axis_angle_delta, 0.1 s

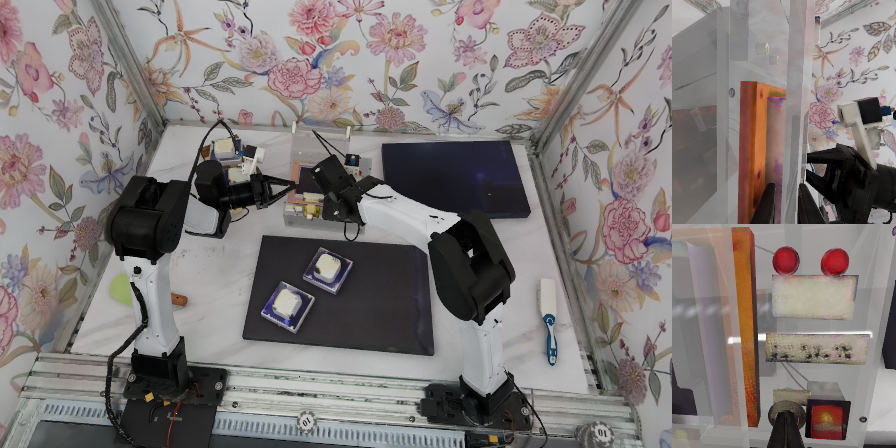R 406 -16 95, 57 4 -82, -3 -100 -7, 0. L 441 121 119, 34 -94 -4, -39 -18 90, 16. Camera -149 -29 865, 55 4 -83, 7 -100 1

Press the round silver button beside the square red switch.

right position: -0.2 -0.1 4.7; rotation: 0.70 -0.71 0.00 5.6
left position: 0.2 0.5 0.9; rotation: 0.03 0.68 0.74 4.7; gripper: 2.6
